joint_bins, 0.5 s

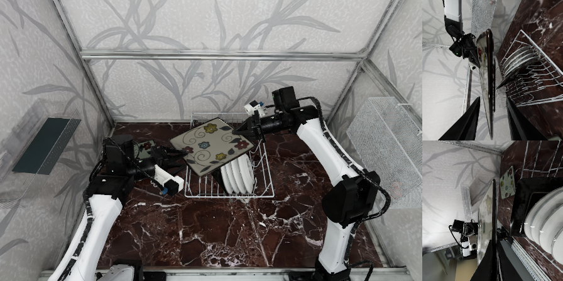R joints 17 113 115 -54 -61 40, 397 -28 311, 3 93 -37, 3 -37 -93, 6. L joints -4 62 58 -24 56 103, 283 146 310, 43 -86 -28, -31 15 -94, 43. Camera -117 65 882, 64 -1 -77, 0 -100 1

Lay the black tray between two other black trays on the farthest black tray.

128 128 128 128 128 128 0 122 131 127 135 123 124 0
